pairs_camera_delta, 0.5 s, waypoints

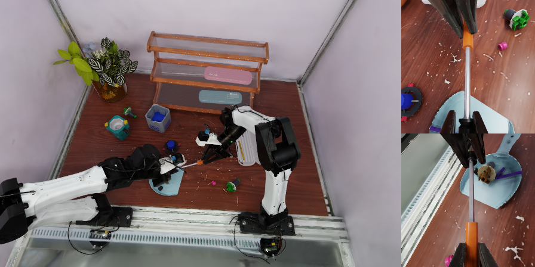R 18 102 855, -69 70 18, -37 -56 75, 12. L -98 134 818, 62 9 78, 31 88 -35, 15. Camera 883, 2 -51 -86

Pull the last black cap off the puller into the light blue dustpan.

R: position x=+12 y=-1 z=+2 rotation rx=+0.1 ry=+0.0 rz=+0.1 grip=-12 | L: position x=-20 y=+9 z=-5 rotation rx=-0.3 ry=-0.7 rz=+0.3 grip=-15
